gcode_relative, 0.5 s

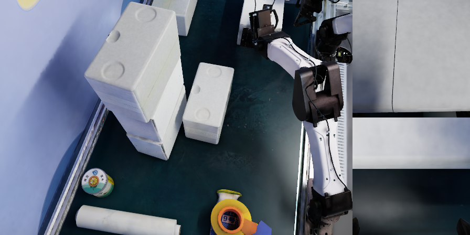R 124 -413 86, 36 0 -93, 0 -100 0, 96. L 251 -285 73, 1 -74 -67, -100 -2 1, 95. Camera 304 477 896, 19 -40 -90, -96 -25 -10

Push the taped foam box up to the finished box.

T1 G91 G1 X59.2 Y0.3 Z1.0 A0.2 B-2.1 C0.0 S96.8
T2 G91 G1 X-3.4 Y56.1 Z20.9 A0.5 B0.4 C-0.3 S96.1
